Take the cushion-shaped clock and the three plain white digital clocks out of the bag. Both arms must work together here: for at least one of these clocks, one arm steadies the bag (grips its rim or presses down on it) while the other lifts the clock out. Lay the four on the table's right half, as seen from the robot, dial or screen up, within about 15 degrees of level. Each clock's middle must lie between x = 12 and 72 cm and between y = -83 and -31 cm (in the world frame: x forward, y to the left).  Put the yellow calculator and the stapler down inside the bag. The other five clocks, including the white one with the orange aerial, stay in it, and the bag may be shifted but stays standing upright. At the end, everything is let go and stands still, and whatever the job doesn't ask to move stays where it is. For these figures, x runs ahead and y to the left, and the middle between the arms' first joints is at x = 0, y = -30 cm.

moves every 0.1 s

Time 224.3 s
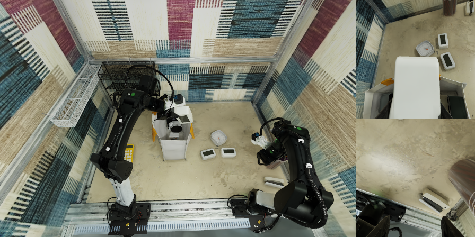C552 R609683326500600501589499546059 L505635364574563523507526404045

L554486463475474484500
L553498467472471484500
L553506471470469485500
L552516473469467485500
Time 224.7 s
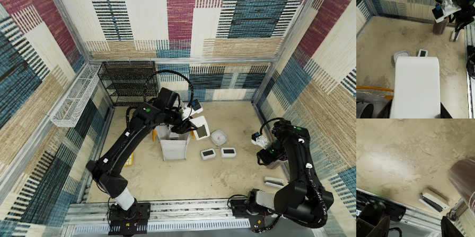C552 R609683326500600501589499546059 L523640348575563518528494404045

L551520475469466485500
L547525476470464485500
L545525477471462484500
L541527479471460482500
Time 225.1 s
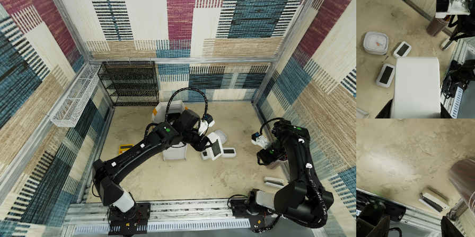C552 R609683326500600501589499546059 L536655336572567516550465420045

L538527480471459480500
L533527483471457477500
L531527485471455474500
L527526488471454471500
